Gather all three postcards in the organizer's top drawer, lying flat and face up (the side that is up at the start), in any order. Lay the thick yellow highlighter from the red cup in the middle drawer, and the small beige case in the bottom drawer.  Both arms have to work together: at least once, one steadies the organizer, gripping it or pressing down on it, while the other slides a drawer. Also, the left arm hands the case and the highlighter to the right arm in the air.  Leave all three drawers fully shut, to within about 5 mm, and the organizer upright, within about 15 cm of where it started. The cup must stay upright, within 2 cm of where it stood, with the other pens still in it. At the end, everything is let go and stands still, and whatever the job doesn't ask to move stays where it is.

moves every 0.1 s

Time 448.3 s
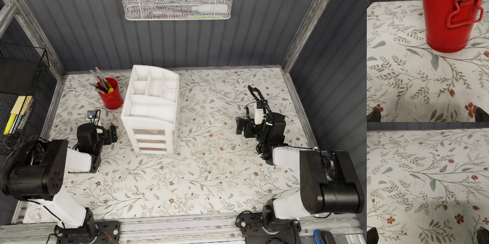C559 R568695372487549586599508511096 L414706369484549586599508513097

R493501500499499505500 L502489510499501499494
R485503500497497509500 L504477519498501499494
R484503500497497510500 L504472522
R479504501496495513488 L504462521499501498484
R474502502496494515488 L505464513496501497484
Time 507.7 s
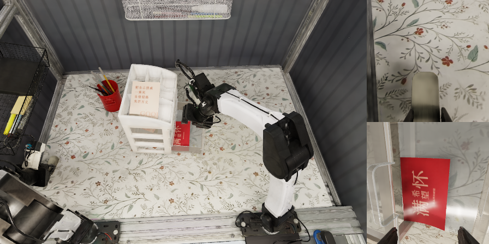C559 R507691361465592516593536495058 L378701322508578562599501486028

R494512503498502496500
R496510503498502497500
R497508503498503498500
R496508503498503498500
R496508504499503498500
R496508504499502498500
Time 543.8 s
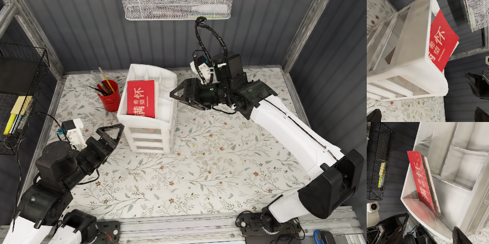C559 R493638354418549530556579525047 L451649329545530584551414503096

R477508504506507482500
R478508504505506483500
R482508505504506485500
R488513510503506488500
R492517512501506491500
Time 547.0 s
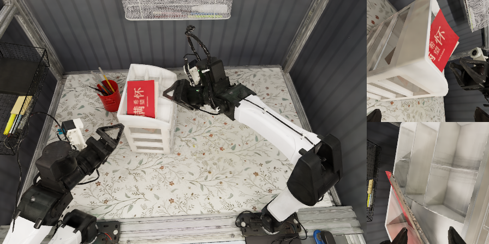C559 R489648364420548537556582514037 L451649329545530584551414503096

R527490508496495529494
R527502502495494527493
R524509497494493525500
R517507493496492521500
R512511492497492518500
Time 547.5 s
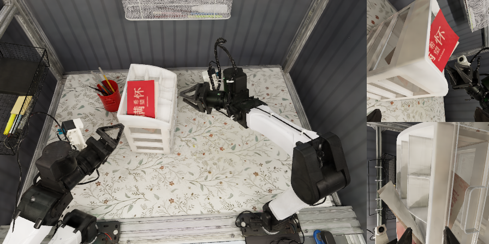C559 R499655368411530534533594504029 L451649329545530584551414503096

R509518493497492516500
R509532494494493514500
R507542495493493512500
R504542495494493511500
R502534495497493510500
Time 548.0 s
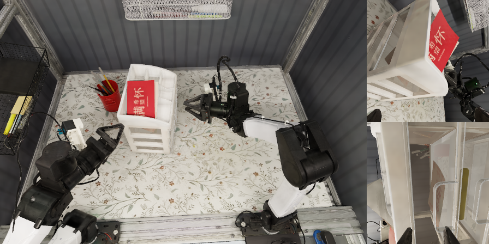C559 R502670368405517526517598495029 L451649329545530584551414503096

R493519496500495508500
R486506496502496506500
R483498496503497504500
R487499496502498502500
R489499499
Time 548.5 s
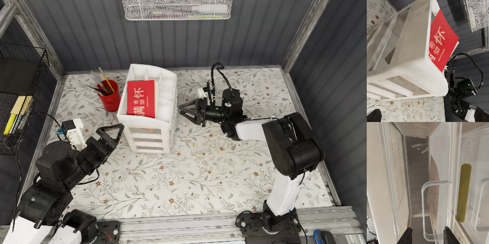C559 R497673367403512522511599496029 L451649329545530584551414503096

R492499502
R491500503
R492502502
R493504502
R493504501
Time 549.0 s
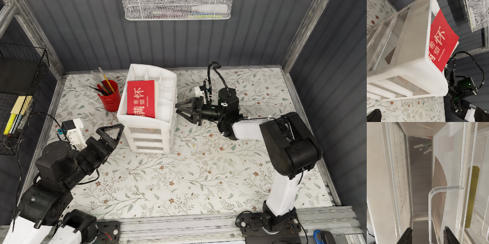C559 R493671367403511523511599497029 L451649329545530584551414503096

R493503501
R493502501
R496503502
R498504501
R499505500
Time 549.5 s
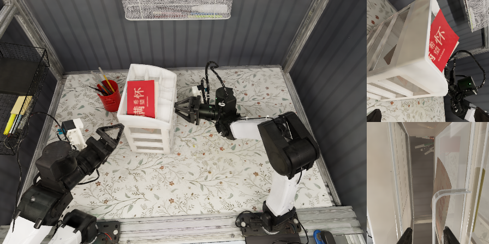C559 R491671368403511523510599498029 L451649329545530584551414503096

R500505500
R500505500
R500505500
R500505500
R500504499
R500503499
R500502499
R500502499
R500502499
R500502499
hold
hold
R500502499
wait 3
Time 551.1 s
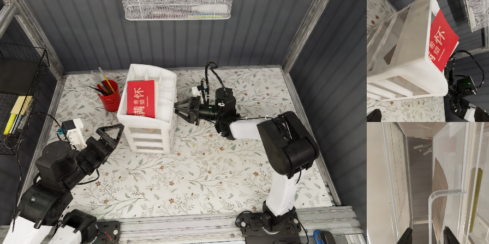C559 R491672368403511523511599497029 L451649329545530584551414503096

R499502499499500500480
R497503500499500500480
R498503500500500500482
R499501501500500500492
hold
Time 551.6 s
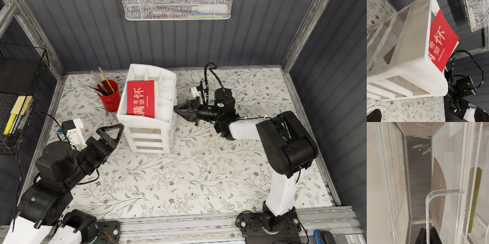C559 R490672367403511523511599497002 L451649329545530584551414503096

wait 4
R506499497499498500499
R513498493499496500499
R526499492499496500499
R538499488499495500499
R547500487498496500499
R550500486498496500499
R535500487498496500499
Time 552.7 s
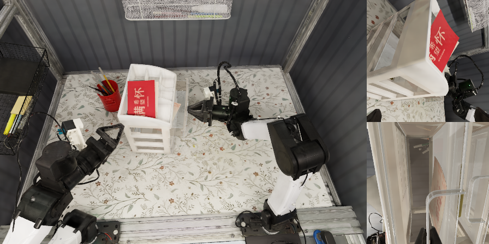C559 R503672367403511522511599498002 L451649329545530584551414503096

R534501487498497499499
R537501487497497499499
R531501487497497499499
R535499490498499500499
R537497494498502500499
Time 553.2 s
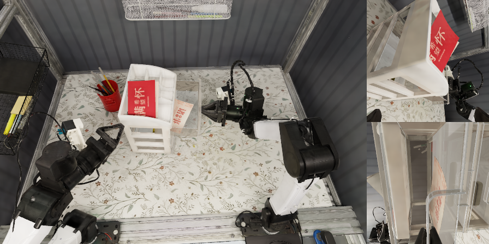C559 R516672366403511521511599498002 L451649329545530584551414503096

R530497494
R521497494
R510496495
R507497496498502500523
R506497496498502500523
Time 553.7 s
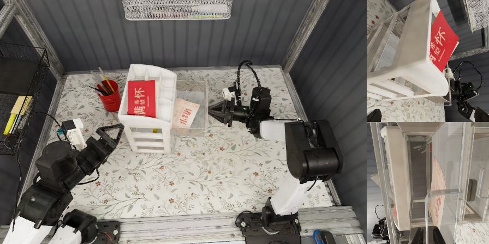C559 R521673366403511521511599497016 L451649329545530584551414503096

R506496496499502500516
R505493497
R503493499
R501496500
hold
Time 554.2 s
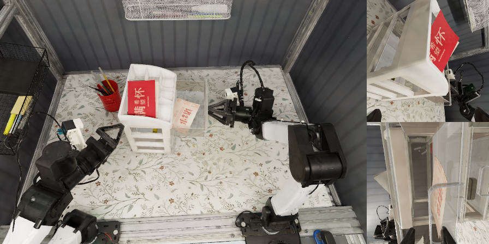C559 R523672365403511523511599496024 L451649329545530584551414503096

hold
R514496499
R528491498502500499500
R525491497
R508468496506499497505
R491447497510499494505
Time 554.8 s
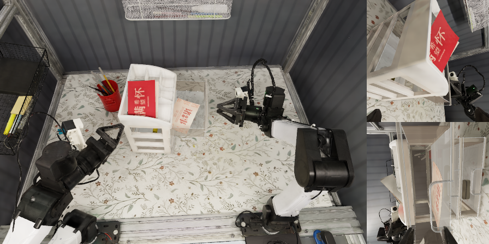C559 R531668366405513528513599495027 L451649329545530584551414503096

R472435495512499489510
R460436495513501484508
R454461494508502482512
R457485495503503481508
R463500498501504480500
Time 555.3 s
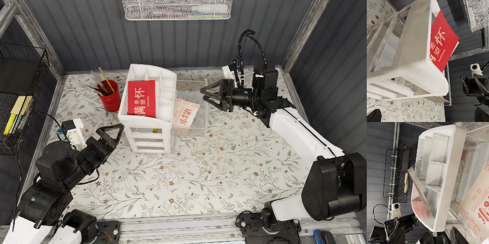C559 R514645362407524528528595513042 L451649329545530584551414503096

R477505501500504484500
R476501501503503484506
R472501499504503482506
R467498498506501482500
R463497496507500480500
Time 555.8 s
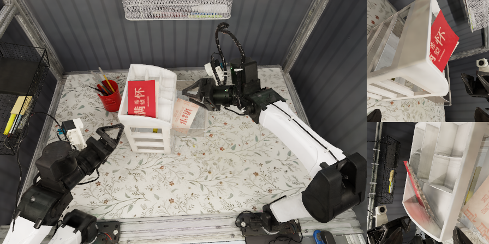C559 R501642358413539530545587519048 L451649329545530584551414503096

R465500497507502478500
R472503499505502480500
R474504497506503480500
R478506498505503481500
R478505498505503482500
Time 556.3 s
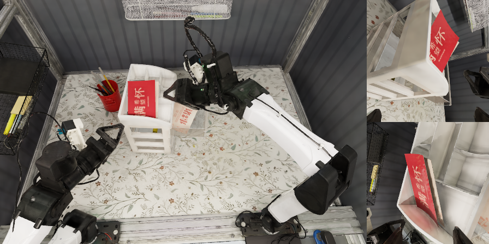C559 R489639355422554534562574526048 L451649329545530584551414503096

R481505498505502485500
R486510503503502488500
R489514506502502491500
R489515507501501494500
R489512506501500495500
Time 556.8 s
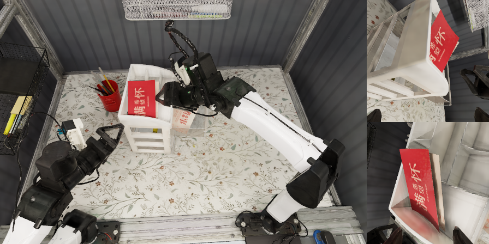C559 R484642354429561536570566526048 L451649329545530584551414503096

R488509505502500497500
R487507505502500497500
R486506505
R486506506
R488503506
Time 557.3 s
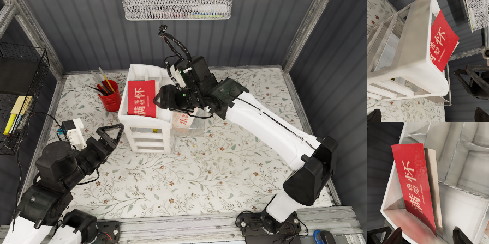C559 R483645354432564536573564525048 L451649329545530584551414503096

R489500506
R490497505
R490497505
R490497505
R490497505
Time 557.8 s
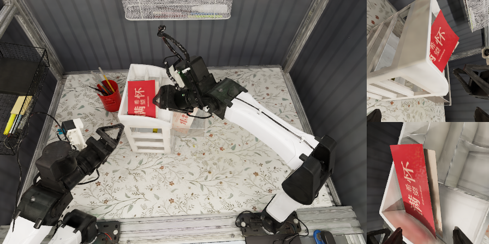C559 R482645355432564537573563526048 L451649329545530584551414503096

R491497504
R495498502
R498498502
R499498501
hold
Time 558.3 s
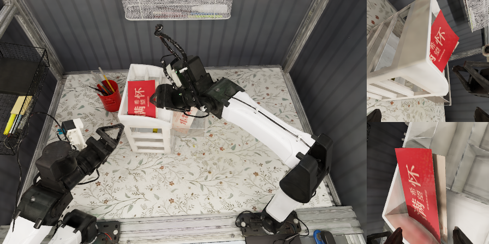C559 R480645355431562537572564527048 L451649329545530584551414503096

hold
hold
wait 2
R498512503500499500500
R496523507500498500500
R490530507500497501500
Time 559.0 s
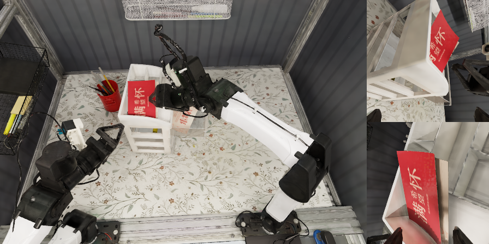C559 R479646357431561538572564528048 L451649329545530584551414503096

R486534506498496502500
R482524504499495506500
R481513502500494510500
R486502501501492515483
R492497501500491517483
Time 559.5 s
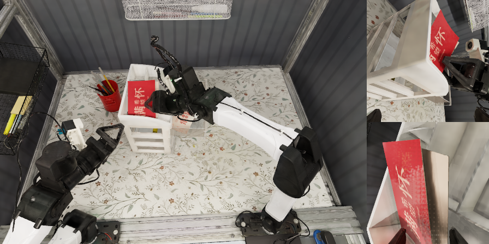C559 R473654358424556534565569533036 L451649329545530584551414503096

R498493501500489520479
R503488502500489522487
R504482500501488524483
R506478499501487524489
R508476501501490520485
